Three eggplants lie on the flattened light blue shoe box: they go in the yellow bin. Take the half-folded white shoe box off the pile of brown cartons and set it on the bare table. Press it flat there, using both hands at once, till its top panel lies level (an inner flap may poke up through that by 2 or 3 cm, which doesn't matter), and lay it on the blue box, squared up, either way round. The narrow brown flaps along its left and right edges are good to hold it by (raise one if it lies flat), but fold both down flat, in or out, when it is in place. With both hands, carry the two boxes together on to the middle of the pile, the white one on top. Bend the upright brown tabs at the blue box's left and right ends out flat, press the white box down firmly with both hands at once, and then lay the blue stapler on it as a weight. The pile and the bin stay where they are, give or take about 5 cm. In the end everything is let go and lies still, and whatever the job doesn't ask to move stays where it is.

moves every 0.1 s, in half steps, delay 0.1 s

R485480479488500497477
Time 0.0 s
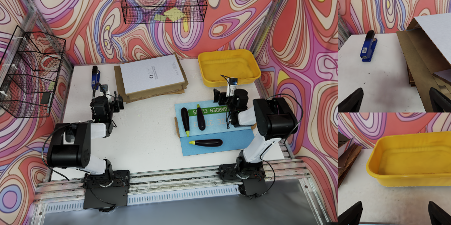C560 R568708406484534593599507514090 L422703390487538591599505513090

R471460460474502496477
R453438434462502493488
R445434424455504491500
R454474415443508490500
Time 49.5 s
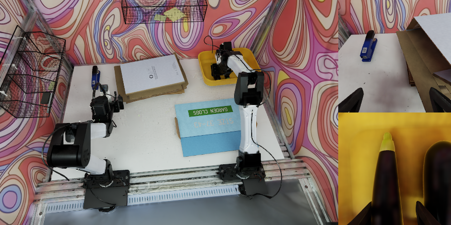C560 R569725448495592540599501511057 L422703390487538591599505513090

hold
R498502496
R498504496
R498504496
R498504496
R498504496
R498504496
R498504496
R500504496
R500504496
R500504496
R500502498
R500502498
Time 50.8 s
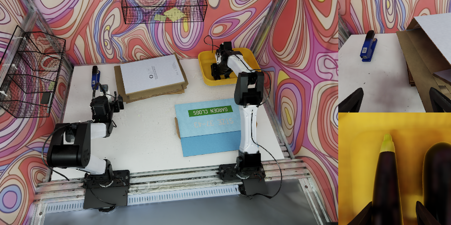C560 R569725447495592540599501511057 L422703390487538591599505513090

hold
hold
R497472488498498506500 L497500512499500486460
R494444477497496514500 L494500526496500474460
R494434477497496516500 L492500529494500470463
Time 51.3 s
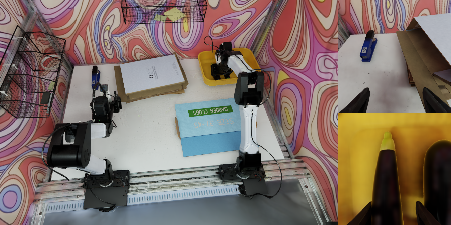C560 R569726446494593537599502511057 L421703391487539591599501513051

R491402479503496520500 L492502531494502468483
R487372485508494525500 L496508524492504465491
R483346489512494527500 L498512524491504463500
R482356497514494523500 L501510520492504469500
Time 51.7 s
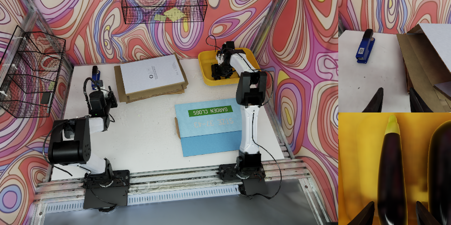C560 R568720442485593532599512512057 L419702396493542591598487514035

R470362504518494523495 L502508522492504467500
R456374505521494522495 L500508522492504465500
R445374508522496524490 L498508528493502463500
R453386509521498520490 L498506522494502470500
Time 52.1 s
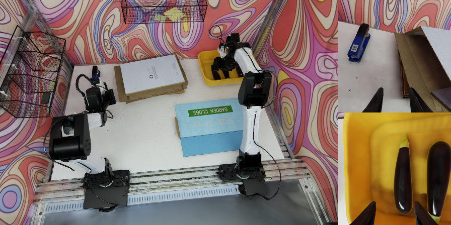C560 R565708442477590536597519514050 L419703399500544590595473514035

R433390509521496522490 L501506520492502469500
R413398506521496522490 L500506522492504467500
R396404503518494523491 L496506528493502463500
R414410504519496521495 L499508520494502470500
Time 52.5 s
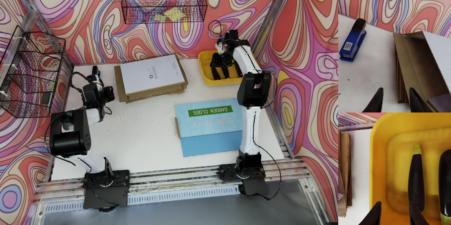C560 R556703443470587539595526516035 L418703403506545589591461514035

R417410506519498521500 L503510520492502469500
R419406508519500521500 L502508522492504467500
R407402509520500524500 L500506530493504463500
R425404511521498522500 L499506520494502470500
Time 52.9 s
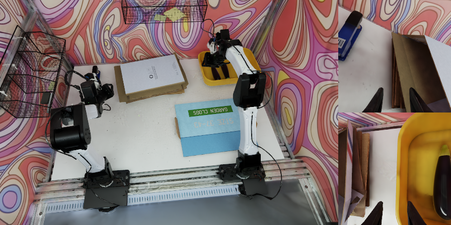C560 R544700442464585539593532516034 L418703407513546588584448515035

R417410510521498522500 L501508518492502469500
R415414512521498522500 L503510520492504465500
R405414515522500524500 L500510528493504461500
R423420513521498522500 L501508520494502470500
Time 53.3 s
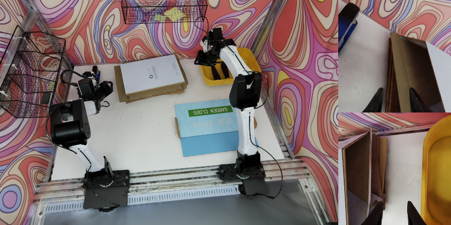C560 R533696442459581541591537518034 L417704411520546587576437516035

R429454513515498517500 L505508518494504470500
R443482516511500515500 L509504519494504470500
R445500518509500511500 L504504524494504468500
R451516519507500511500 L503506520494504470500
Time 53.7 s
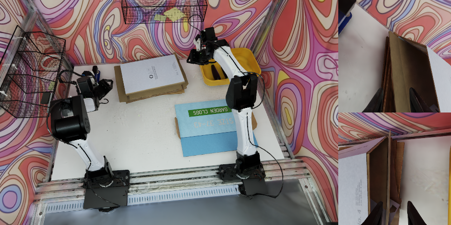C560 R524694443454577544589541520034 L418705414526544586567428516035

R457522513504500506500 L503506512496504478500
R469516510504500506500 L503508518496504472500
R483500511506500504500 L504508524494504468500
R489488511506500504500 L500506530497502464500
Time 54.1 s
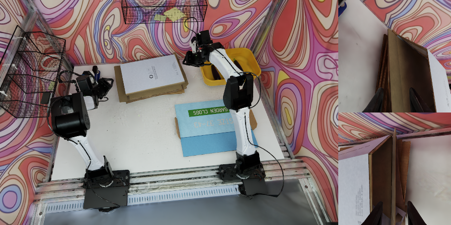C560 R520699443453577542588542520034 L419707416532543584558421518035

R491486509506500504500 L500504528496502468500
R491486509506500504500 L500500522498502472500
R491486509506500504500 L498500522498500474500
R491486509506500504500 L496500522498500476500
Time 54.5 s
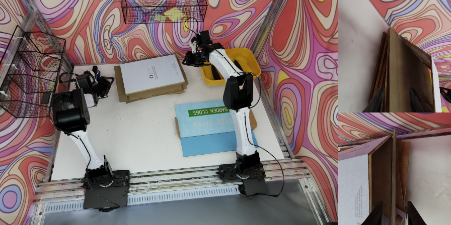C560 R520698443453577543588543520034 L419708420538541583547414521035

R491488507 L494504522498500476500
R494490504 L495502518499500480500
R494492502 L495500512501500486500
R494494500 L496498506501502492500
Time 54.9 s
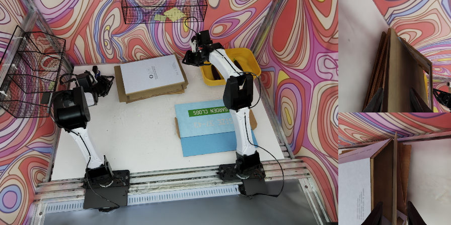C560 R519698444452576545588543521034 L419709422540539583539411523035

R496496500 L496496506502502494500
R498496500 L496496506
R498496500 L496498506
L494500504
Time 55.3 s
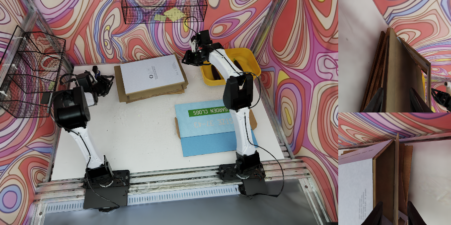C560 R519697444451575545587544521034 L419708423542537583537410522035

hold
hold
hold
hold
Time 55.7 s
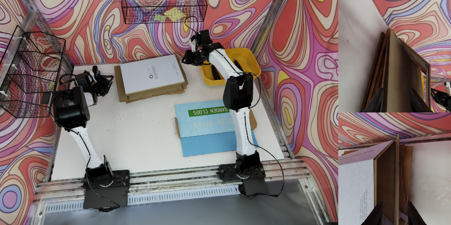C560 R519697444451575545587544521034 L418708423542537583536409522035

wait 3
R498510506504500500500 L504502504502498502500
R495518514510500503500 L508502507
R495538512508500501500 L515508509
R496554506 L522512508
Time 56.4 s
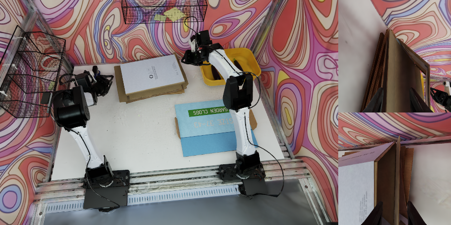C560 R518700445451574546587544522034 L418709423542536583536409521035

R498550500502500500500 L524514506
R500546498500502500500 L524516504498498502500
R502542494498502498500 L520516501
R504530496 L512518499
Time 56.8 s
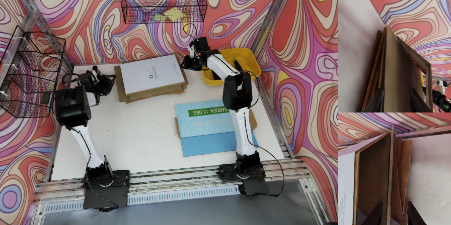C560 R518707444451575545587544522034 L422709424543535583537409520035

R504520498 L508516497
R504514498 L504514496
R504510498 L504514494
R504512498 L504514494
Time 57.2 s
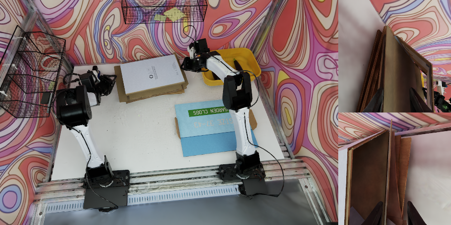C560 R517708444451575545587544522034 L422710425542535584537409519035

R496514496 L512516497
R490514493 L516516497
R486512493 L518514499
R486510495 L520512499
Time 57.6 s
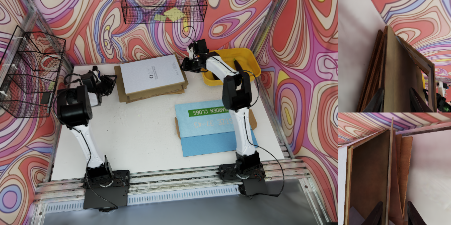C560 R516709444451575545587544523034 L423710425540536584537410521035

R488512497 L526512500
R488512497 L530512498
R484512495 L532512498496504498500
R484512495 L532510496496506496500
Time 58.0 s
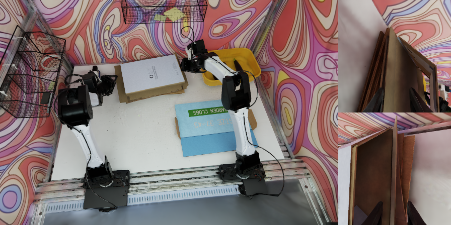C560 R515709444452575546588543521034 L423711426538537585537410522035

R484512495 L532508496498508496500
R482512495498498500471 L532506494498510496471
R482510495498498500471 L532506494498510498471
R486510495498498500487 L530502494498510498487
